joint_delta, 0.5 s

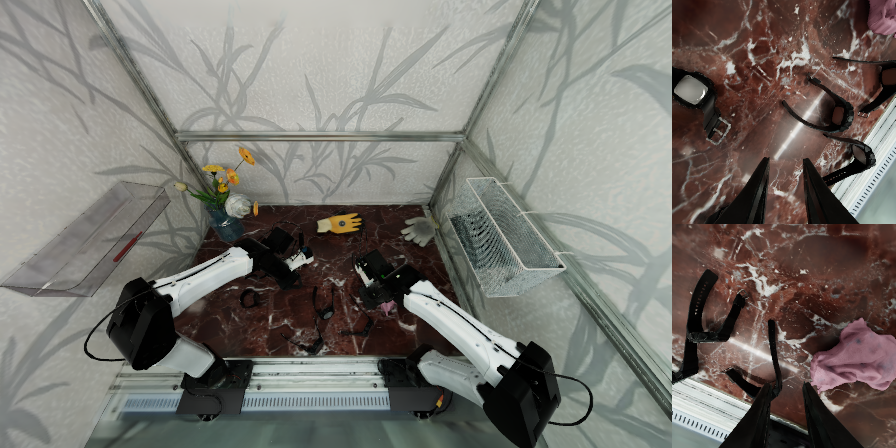R joints 35 68 51 -56 1 7, 202 -170 124, 24 14 -96, 45 -89 -2, 31. L joints -32 94 67 -50 18 16, 258 82 110, 2 -38 -92, -78 -59 22, 32. Camera -53 -58 800, 64 0 -77, 0 -100 0

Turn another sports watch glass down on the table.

R502486497488505513501 L437659676341541278499
